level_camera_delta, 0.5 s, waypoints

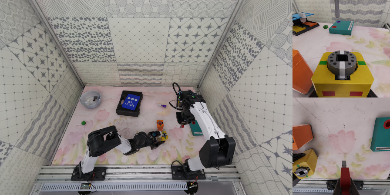R 238 708 358, 2 100 -1, 100 -2 3, 11. L 110 825 305, 91 28 32, 33 3 -95, 52. Camera 878, 0 78 63, 100 -1 0

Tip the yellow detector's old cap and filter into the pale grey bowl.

R500501504502497501489 L505462501505503491489
